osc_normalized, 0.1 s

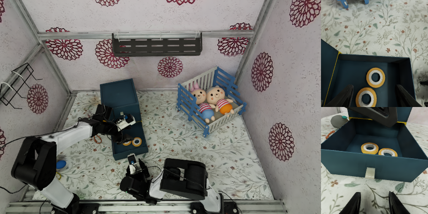R 213 56 35, 89 29 -36, 33 -94 6, 42. L 339 85 108, 22 -68 -70, -95 -30 -1, 64. Camera -139 -80 884, 64 0 -76, -1 -100 -1

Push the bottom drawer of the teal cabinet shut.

[0.003, 0.009, -0.003, -0.002, -0.009, -0.003, 0.12, -0.030, 0.110, 0.047, 0.014, 0.010, 0.184, -0.34]
